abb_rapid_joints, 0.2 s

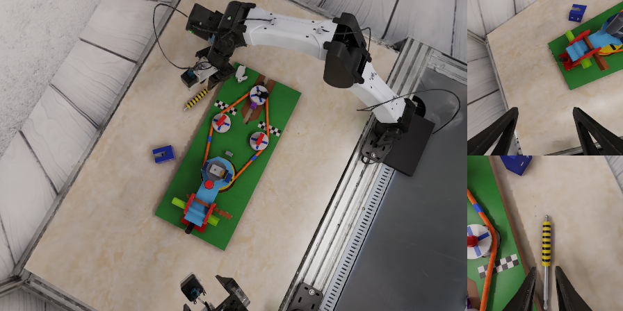R joints 6 144 130 -61 -27 -62, 532 -176 58, 18 48 -86, 94 -34 0, 29. L joints -2 63 62 -57 1 24, 274 292 213, 54 -4 -84, -39 -90 -21, 79. Camera 318 72 845, 6 -12 -99, -89 -46 0
T_ROB_R: MoveAbsJ [6.0,144.5,129.7,-61.3,-27.1,-61.5], vmax, fine, tool0;
T_ROB_R: g_MoveTo 28.9;
T_ROB_L: MoveAbsJ [-2.4,62.6,62.1,-56.9,1.4,24.2], vmax, fine, tool0;
T_ROB_L: g_MoveTo 79.5;

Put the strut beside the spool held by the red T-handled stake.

T_ROB_R: MoveAbsJ [7.0,146.3,128.5,-57.1,-26.4,-60.0], vmax, fine, tool0;
T_ROB_R: g_MoveTo 28.6;
T_ROB_L: g_MoveTo 79.7;
